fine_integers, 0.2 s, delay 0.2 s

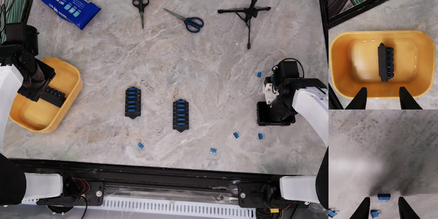R 227 -304 20, -2 -1 -100, 0 -100 1, 39. L 296 383 139, 15 30 -94, 89 -45 0, 45. Camera -2 -5 845, 31 3 -95, 1 -100 -3
22726,-30357,2007,31352,-68,-337,3909,29640,38333,13902,-24946,-15413,-4340,4528

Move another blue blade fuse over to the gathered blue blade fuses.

21936,-26701,5324,31415,-384,-354,3951,29658,38340,13923,-24938,-15428,-4351,4566
